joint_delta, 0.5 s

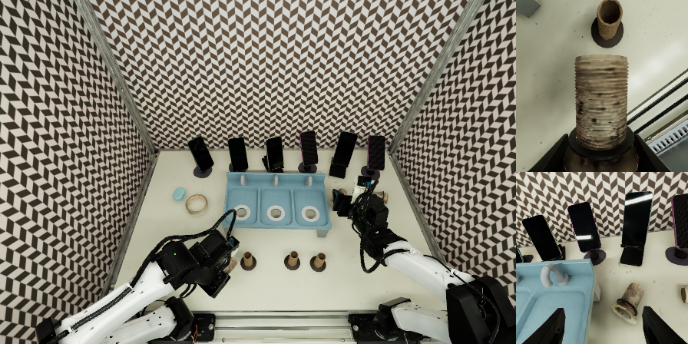R joints 16 70 29 23 9 13, 374 -225 173, 94 10 -32, 5 -99 -16, 66. L joints -49 49 46 -74 -2 -8, 107 195 134, 17 -15 -97, -65 -76 1, 56. Camera -117 67 892, 63 1 -78, 0 -100 -1

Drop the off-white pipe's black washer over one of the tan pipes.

R553415592254446553501 L513547511666529545482
